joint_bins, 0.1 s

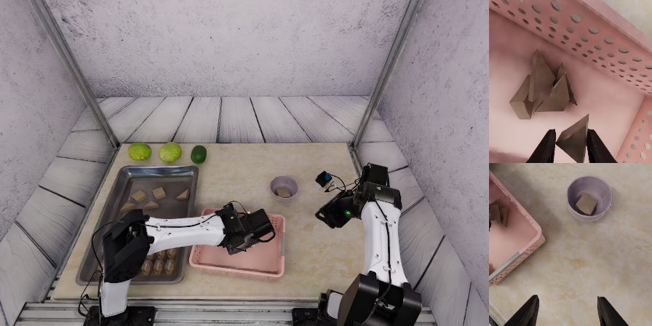R joints -19 70 64 -65 -29 -54, 266 -312 190, 43 37 -82, 64 -77 -1, 55. L joints -65 114 84 -47 -18 -86, 229 -60 64, 39 -8 -92, 34 -91 23, 27. Camera -166 -79 887, 67 2 -74, 1 -100 -2

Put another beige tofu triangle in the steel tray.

128 128 128 128 128 128 164 128 128 128 128 128 129 74
